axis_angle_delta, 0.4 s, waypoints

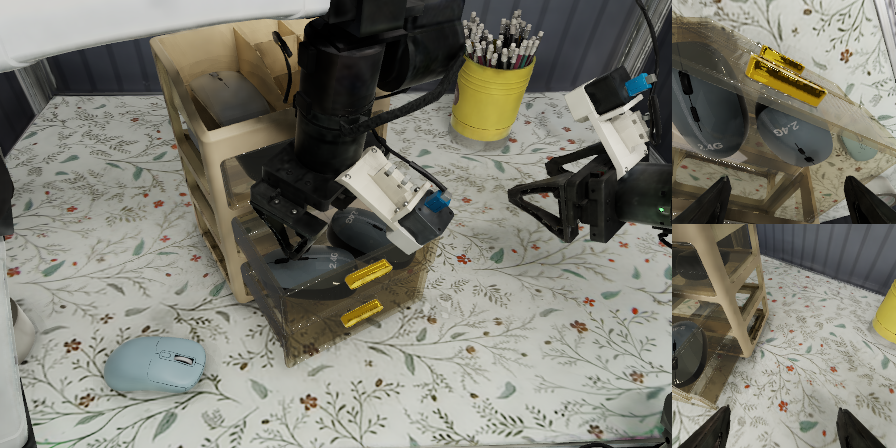R 258 -211 169, 68 60 -42, 65 -76 -3, 72. L 200 32 171, 6 12 -99, -82 57 2, 78. Camera -133 30 497, 71 -3 -70, -4 -100 1

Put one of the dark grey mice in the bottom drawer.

right position: 0.0 0.0 0.0; rotation: 0.54 -0.47 -0.69 0.1; gripper: 7.2
left position: -0.4 0.5 -0.5; rotation: 0.59 0.75 -0.30 3.6; gripper: 7.8
